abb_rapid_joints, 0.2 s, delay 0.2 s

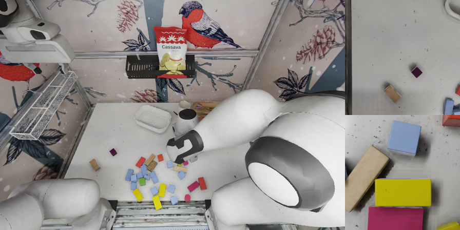R joints 17 -12 20 -168 10 156 -43, 277 -119 134, -1 0 -100, 91 42 -1, 76. L joints 2 -34 4 -116 2 80 52, 339 353 578, -3 0 -100, -1 -100 0, 78. Camera -120 -58 881, 65 0 -76, -1 -100 0
T_ROB_R: MoveAbsJ [16.8,-11.6,19.6,-167.8,10.2,156.2,-43.1], vmax, fine, tool0;
T_ROB_R: g_MoveTo 76.1;
T_ROB_L: MoveAbsJ [2.4,-34.0,3.7,-116.0,2.3,80.4,51.5], vmax, fine, tool0;
T_ROB_L: g_MoveTo 77.6;

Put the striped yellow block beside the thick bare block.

T_ROB_R: MoveAbsJ [15.8,3.5,20.1,-166.2,-6.1,169.3,-28.1], vmax, fine, tool0;
T_ROB_R: g_MoveTo 75.9;
T_ROB_L: g_MoveTo 78.0;
